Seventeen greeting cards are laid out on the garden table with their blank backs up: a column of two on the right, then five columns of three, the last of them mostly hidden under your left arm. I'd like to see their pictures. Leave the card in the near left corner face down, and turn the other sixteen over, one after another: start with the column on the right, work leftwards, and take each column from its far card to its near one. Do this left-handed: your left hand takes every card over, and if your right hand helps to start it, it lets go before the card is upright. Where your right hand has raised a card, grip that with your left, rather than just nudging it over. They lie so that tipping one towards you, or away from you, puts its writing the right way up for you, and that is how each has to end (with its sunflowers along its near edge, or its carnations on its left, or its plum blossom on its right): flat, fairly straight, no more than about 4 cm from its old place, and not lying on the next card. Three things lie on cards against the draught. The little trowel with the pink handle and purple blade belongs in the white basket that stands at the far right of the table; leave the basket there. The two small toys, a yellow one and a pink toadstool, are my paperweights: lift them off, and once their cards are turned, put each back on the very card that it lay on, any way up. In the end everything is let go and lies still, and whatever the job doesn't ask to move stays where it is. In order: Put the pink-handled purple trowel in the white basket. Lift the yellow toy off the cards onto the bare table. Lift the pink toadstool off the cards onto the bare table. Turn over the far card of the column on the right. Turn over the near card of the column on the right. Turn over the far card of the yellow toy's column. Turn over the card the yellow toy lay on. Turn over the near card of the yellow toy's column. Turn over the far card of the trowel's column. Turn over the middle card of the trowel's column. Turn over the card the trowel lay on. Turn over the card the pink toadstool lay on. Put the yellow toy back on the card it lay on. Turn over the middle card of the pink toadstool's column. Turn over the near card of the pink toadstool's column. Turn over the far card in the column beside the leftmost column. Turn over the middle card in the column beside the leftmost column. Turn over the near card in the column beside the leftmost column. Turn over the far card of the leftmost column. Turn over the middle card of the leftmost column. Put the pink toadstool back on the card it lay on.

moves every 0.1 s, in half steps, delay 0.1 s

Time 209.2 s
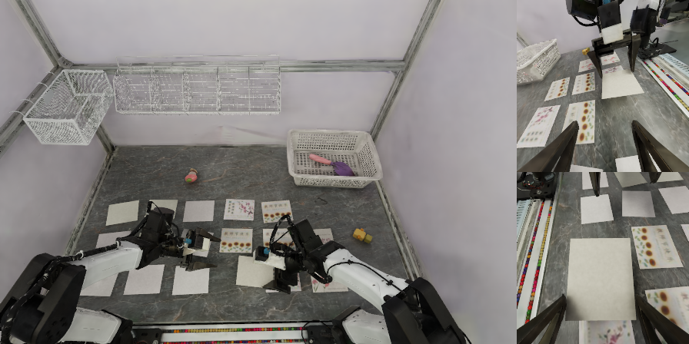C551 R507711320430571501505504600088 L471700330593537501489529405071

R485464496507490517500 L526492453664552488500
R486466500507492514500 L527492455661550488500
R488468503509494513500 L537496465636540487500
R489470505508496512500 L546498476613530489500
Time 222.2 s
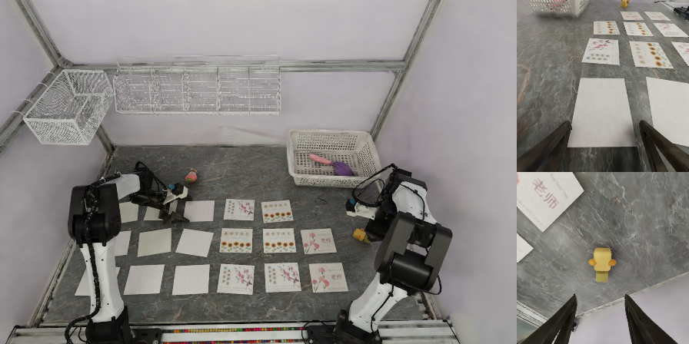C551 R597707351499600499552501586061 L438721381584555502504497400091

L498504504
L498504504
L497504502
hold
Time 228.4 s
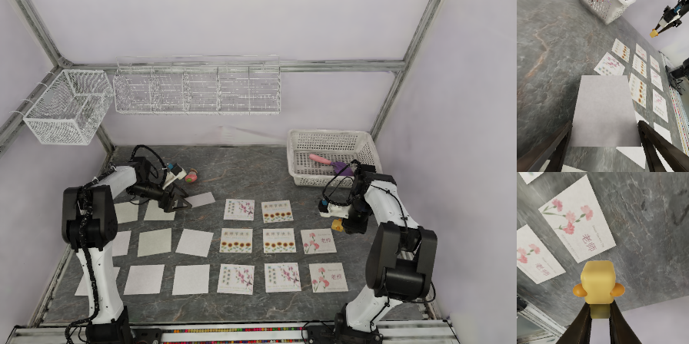C551 R572704352500600500535501594019 L440707383584555503538446425088

R346506493498470501490 L524444496357414493500
R347506492498470501490 L523450494357412493500
R351508495497472499490 L522462497359412494500
R356510501497472499490 L522474497359414494500
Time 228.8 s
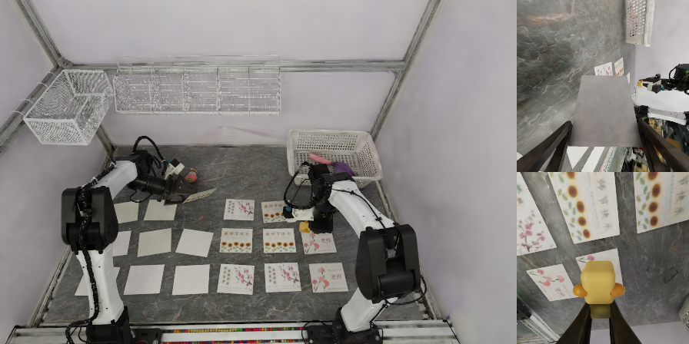C551 R546703352500600500513500599019 L443700382584554501554416495088

R383542502496480498490 L523482499359414494500
R410568499496486498490 L523488501360414496500
R451588499496494498490 L524496503361414498500
R476598504 L524502503361414498500
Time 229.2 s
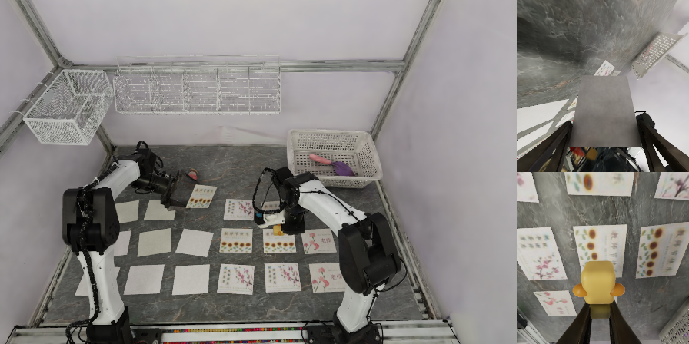C551 R526709352500600500499500600019 L447698381585552500534444576088

R492582503 L520512501376424499500
R493560504 L514522500392434498500
R495540506 L510524500428456501500
R495534503 L506524501458474502500
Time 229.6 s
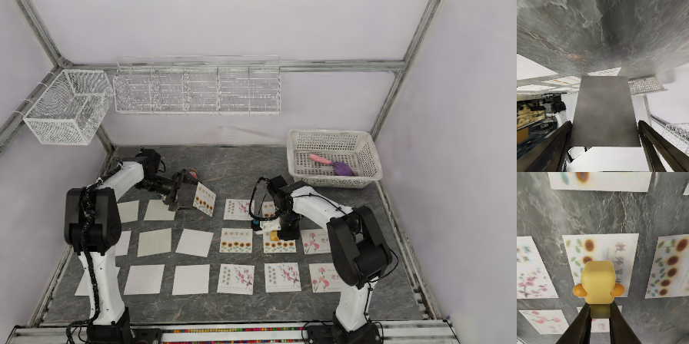C551 R525717353500600500499500600019 L449700381586551500504493600088

R498534497 L504526502479488502500
R498536494 L504532499489494502500
R500532493496500498522 L502532496492496503500
R502530492496500498522 L502532496492498503500
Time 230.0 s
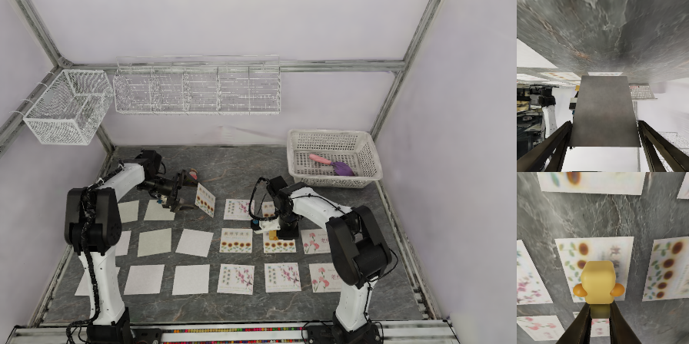C551 R525718354499600501499499600022 L450701381586551501499499600088

R502526492496498498516 L503526498495500503500
R500526490 L503524498
R500518490 L502524496495500503504
R502510489 L502524496
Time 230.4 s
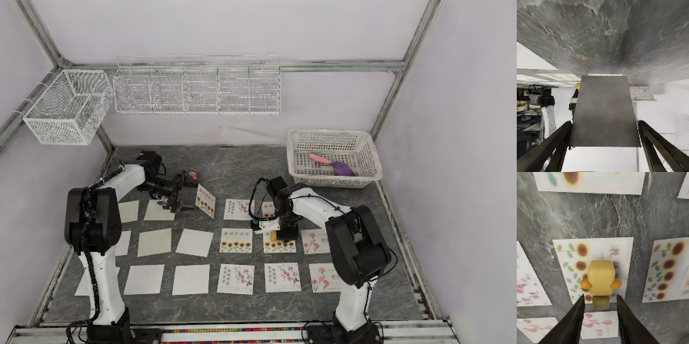C551 R525718354499600501500499600041 L450702381586551502498500600088

R502484492 L502524496495500503500
R502462492 L502524496495500503500
R500436493 L497512495495500503500
R499418496 L491498497495500503500
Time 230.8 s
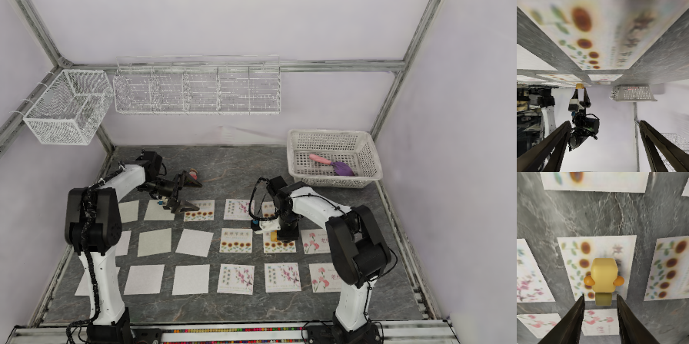C551 R525716353500600499500501600041 L450702381586551502498500600091

R500422493 L478494496499502503500
R502432489 L465492495507506503500
R504460485 L463496489529522504500
R504480485 L460502484551534504500
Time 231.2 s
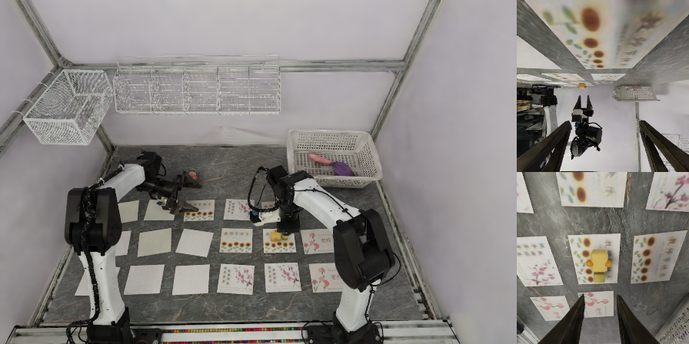C551 R524706354500600501500499600041 L449701380586551500501499600091

R502488489 L466508472575550504500
R500488493 L474514465595564505500
R498488497 L478516457607572505500
R498488497 L480510456617578505500
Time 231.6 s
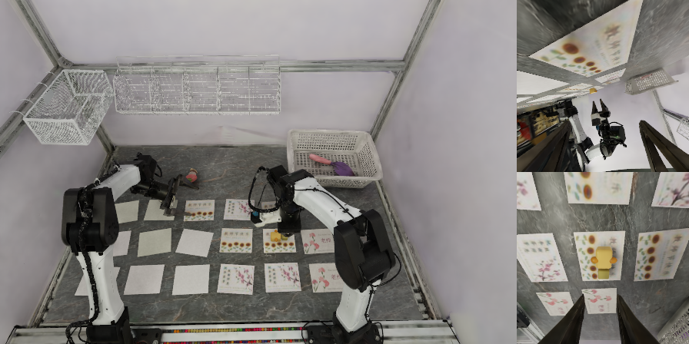C551 R525705353501600498500502600041 L445703376586551497523466591091

R497490499 L478502457623580503500
R496490501 L475494459629580502500
R498494501 L476492461631582501500
L476492461630582499500
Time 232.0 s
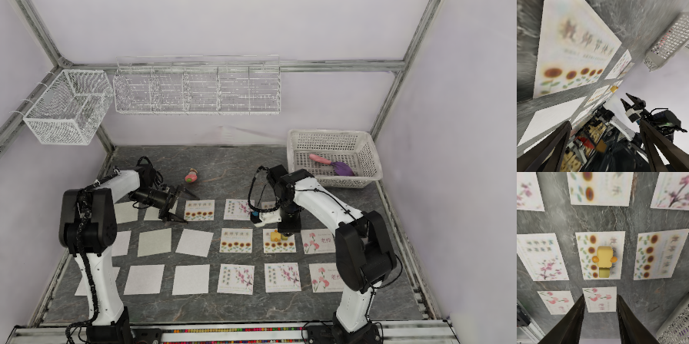C551 R525704353500600499499501600041 L444707369585552493550423540091

L476496461631584498500
L477496460630584496500
L476496461629584495500
L477496460629586495500
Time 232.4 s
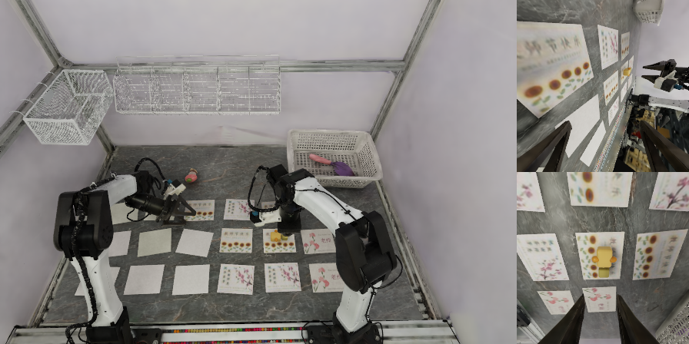C551 R525704353500600499499501600041 L443708364584553490550416480091

L477496460630586492500
L478496457629586490500
L477498460625584488500
L477500460623584489500
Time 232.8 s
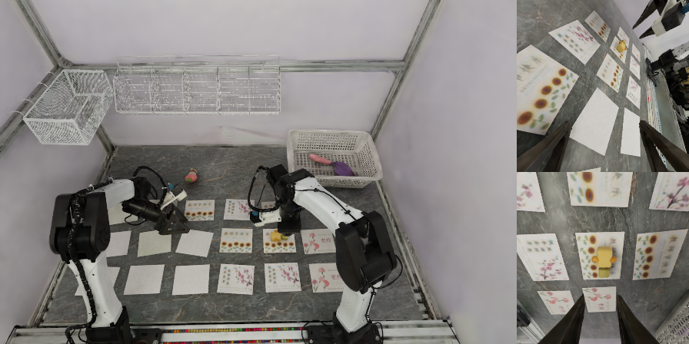C551 R525704353500600499499501600041 L441709358584553488525442422091

L482510466606572489500
L483518471588560491500
L485520481562540495500
L484524491542526498500
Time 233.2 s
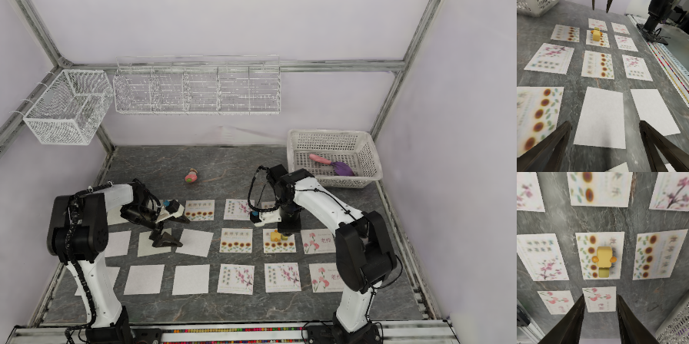C551 R525704353500600499499501600041 L440712353583553485493484402091

L487524499527514501500
L488528501516508502500
L487528499508504502500
L487526499
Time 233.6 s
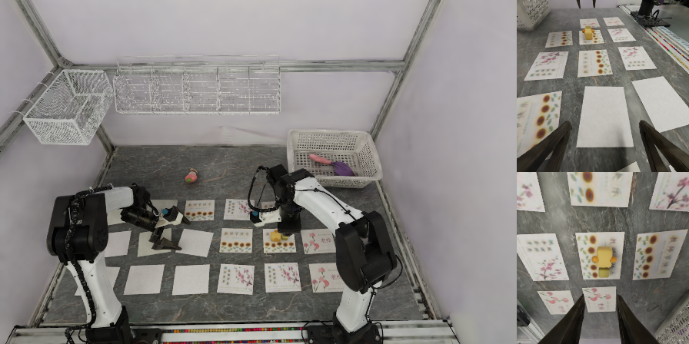C551 R525704353500600499499501600041 L440715352583554486485498401091

L489520498
L489514498
L488510496
L489510495
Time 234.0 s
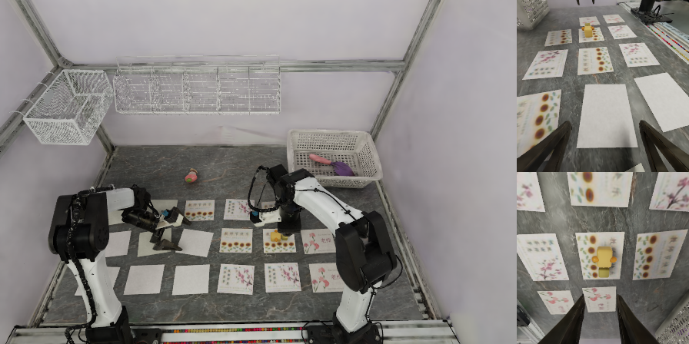C551 R525704353500600499499501600041 L440716353583554487484500401091

L488508493
L491508494
L494504495
L498502497
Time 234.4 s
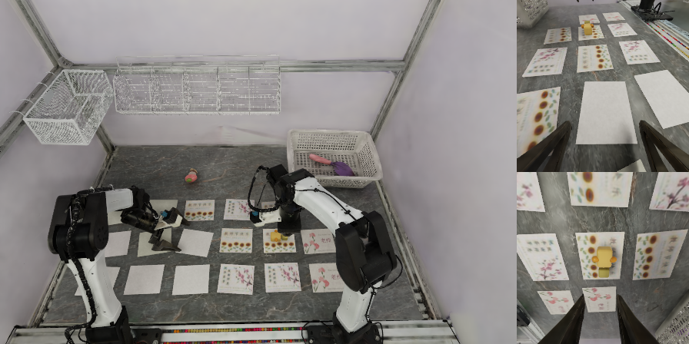C551 R525704353500600499499501600041 L439717353583555487484500401091

hold
hold
hold
hold
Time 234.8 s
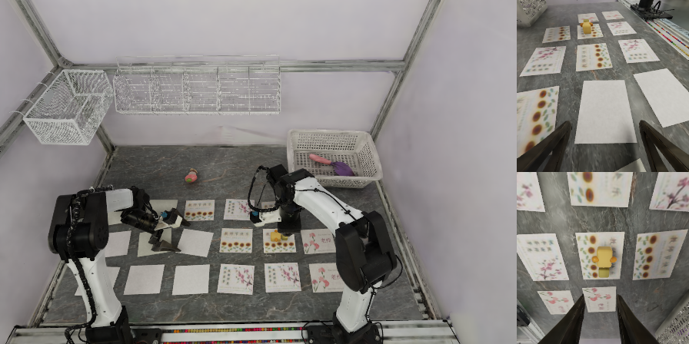C551 R525704353500600499499501600041 L439718352582555486484499401091

hold
hold
hold
hold
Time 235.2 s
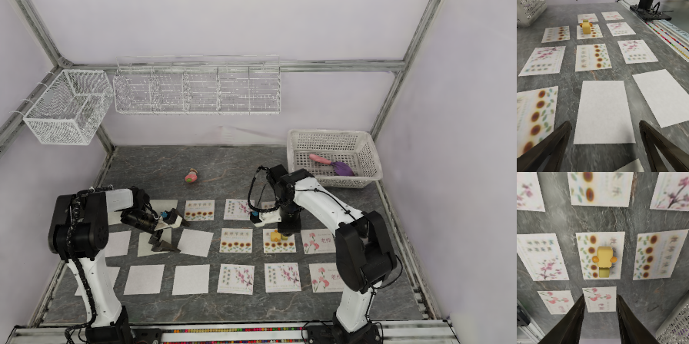C551 R525704353500600499499501600041 L438718352583555486484499401091

L500506500
L502514499500496500500
L502520499
L501522502
L500516507
L501512509
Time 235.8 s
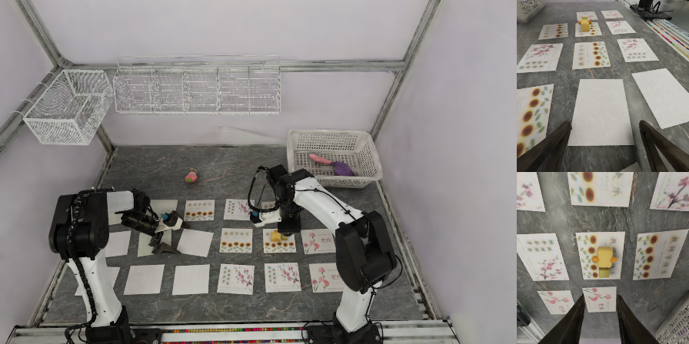C551 R525704353500600499499501600041 L439720351583555486485498401091

L500508507
L501506504
L501506504
L501504504
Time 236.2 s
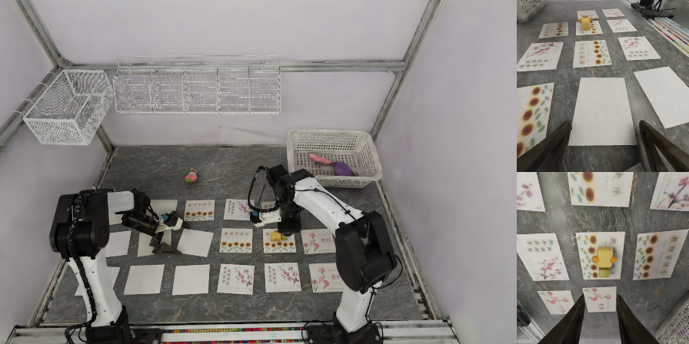C551 R525704353500600499499501600041 L438721351583555486485498401091

L502504503
hold
hold
hold
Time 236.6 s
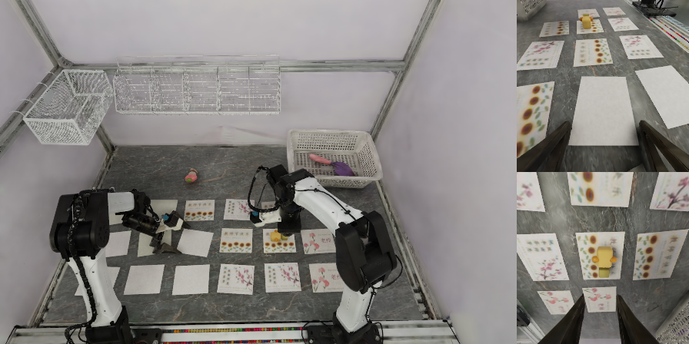C551 R525704353500600499499501600041 L438721352582555487486499401091

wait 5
L502500499
hold
L502502499
hold
L500504500
hold
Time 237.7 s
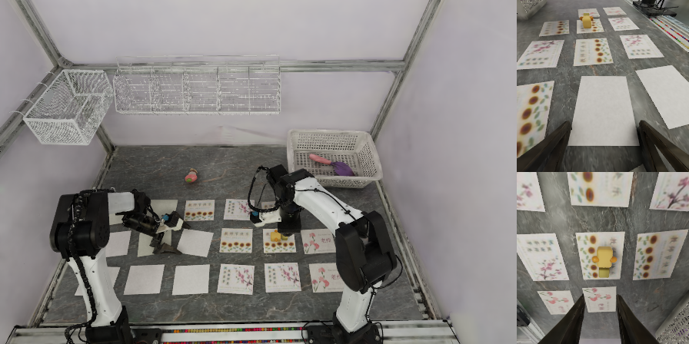C551 R525704353500600499499501600041 L438722352583555487486498401091

L501506502
L501508502
L501506502
hold
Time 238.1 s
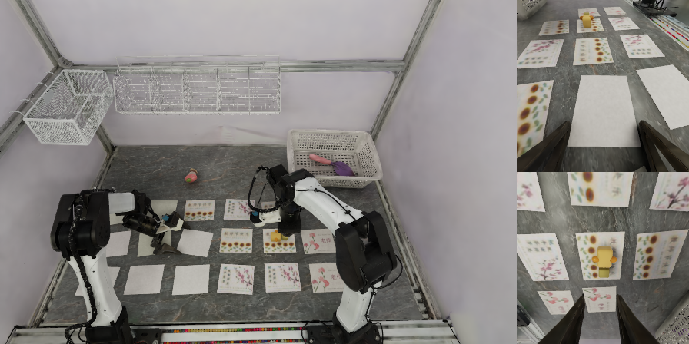C551 R525704353500600499499501600041 L439722352583555487486498401091

L500504500
L500506500
L500506500501502502494
L499506498501502502494
L497504499
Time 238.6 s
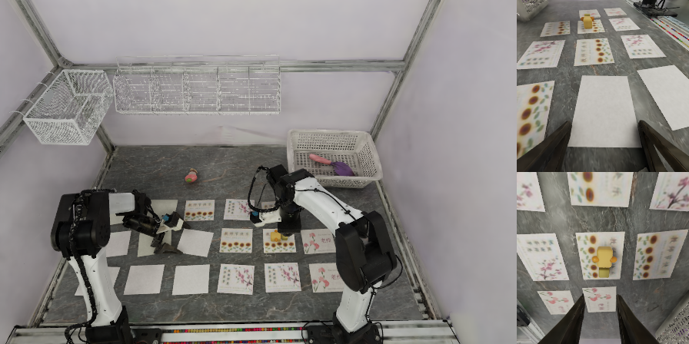C551 R525704353500600499499501600041 L439722352583554488486499401088

L497504499
L497504499
L497504499
L497492499
L497480499
L497468499
L497456499
L498456501
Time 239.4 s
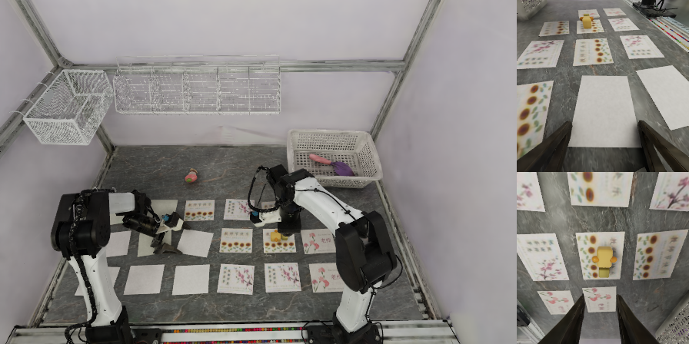C551 R525704353500600499499501600041 L439722351583554486486497401088

L499460506
L500462507506500501500
L501464509507500500500
L500466510507500500500
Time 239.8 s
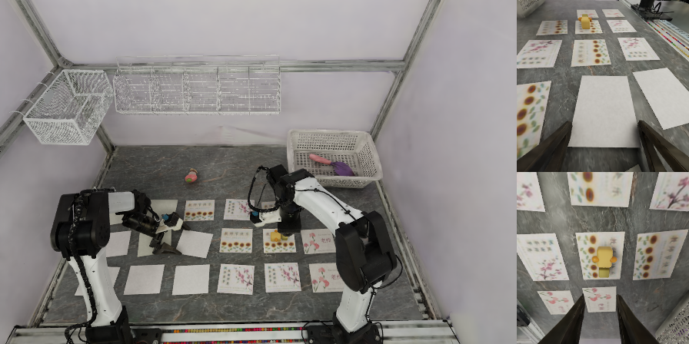C551 R525704353500600499499501600041 L439721351583554485485495401088

L500466510507498500500
L500470510507498500500
L501482504
L501494502
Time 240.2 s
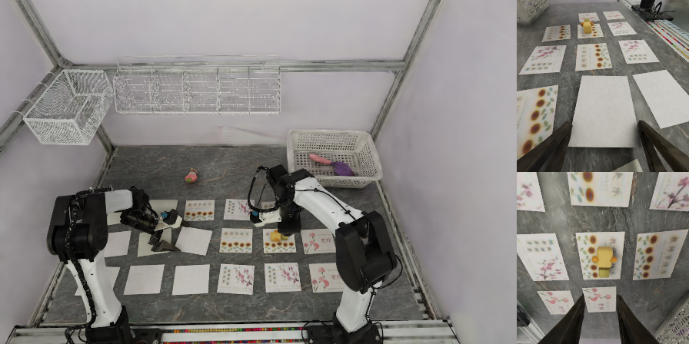C551 R525704353500600499499501600041 L438717352582555487485499401088

hold
hold
hold
L503488501484490501500
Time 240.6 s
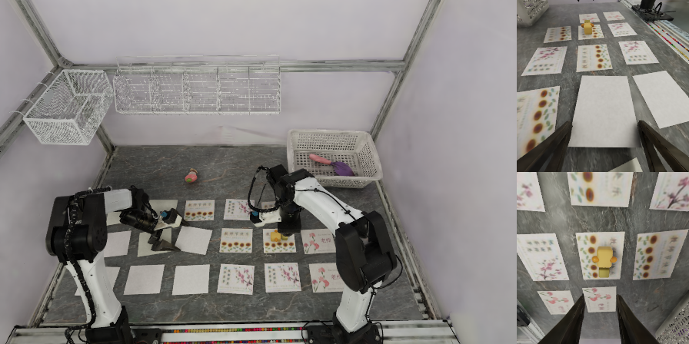C551 R525704353500600499499501600041 L438717352582555487486499401088

L506476501471478503500
L510456500440458507500
L514440500416440508500
L521430498393424510500
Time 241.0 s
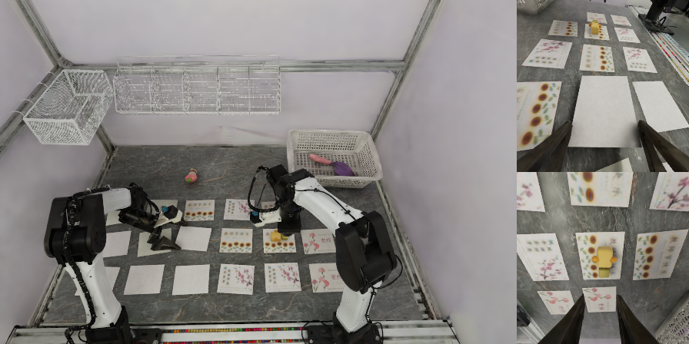C551 R525704353500600499499501600041 L438714352582556488498481402088

L527430496377414511500
L527434496367408510500
L528438498361406509500
L526444499360404508500
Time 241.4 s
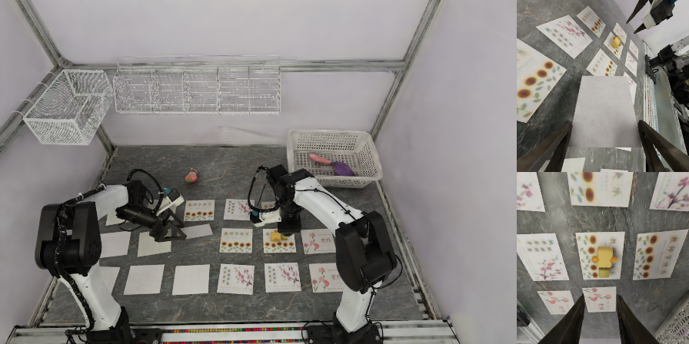C551 R525704353500600499499501600041 L441704351582556490536435434088

L527450501360404508500
L527466501360404508500
L526480502360404508500
L526492502361404505500
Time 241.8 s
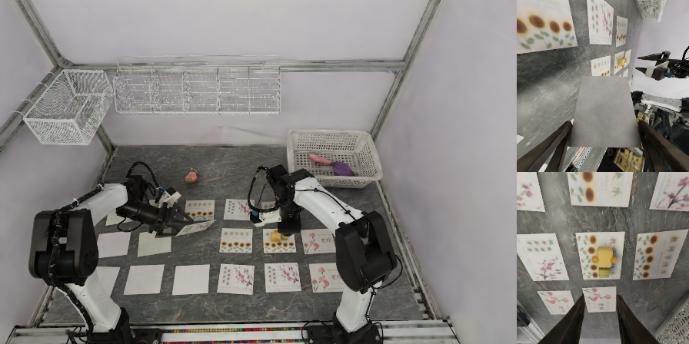C551 R525704353500600499499501600041 L444697350583555491555417510088

L526500502361404505500
L526508502361406505500
L526512506362406504500
L522520507381418503500
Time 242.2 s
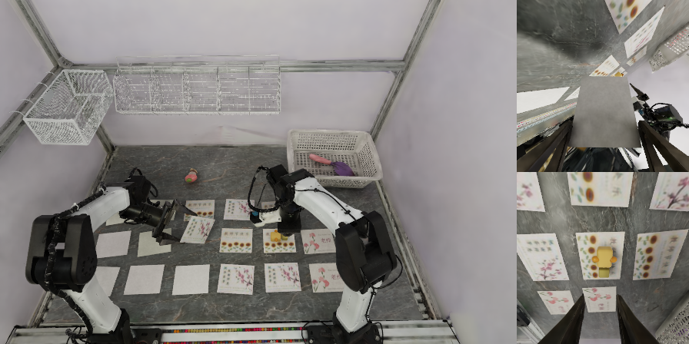C551 R525704353500600499499501600041 L448697349584553493533459585088

L519526507397428502500
L514526510433452502500
L510522510464470500500
L507522510484486498500
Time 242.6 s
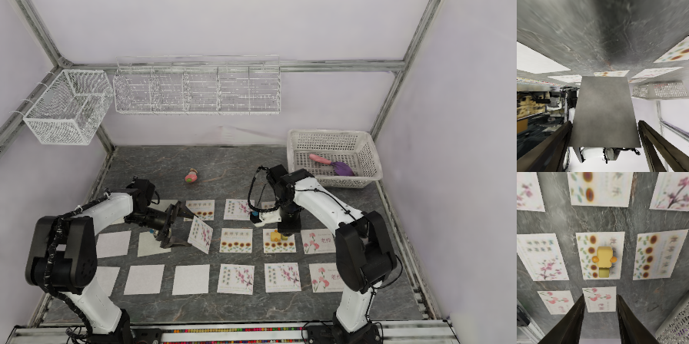C551 R525704353500600499499501600041 L450700349585552495506499600088

L504526507494492499500
L505526504
L504526502
L504520502
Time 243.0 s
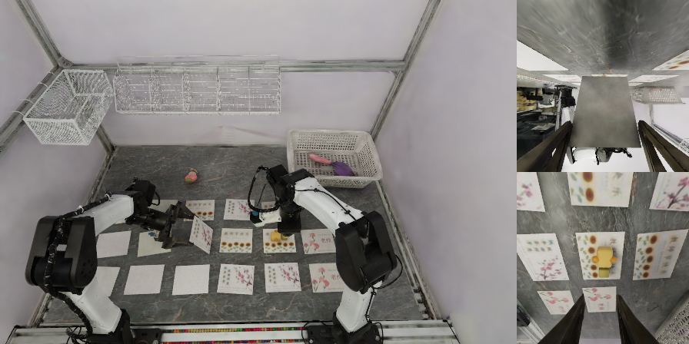C551 R525704353500600499499501600041 L450702349585552497503502600088

L504518502
L504518499499502498504
L504518499
L503518498
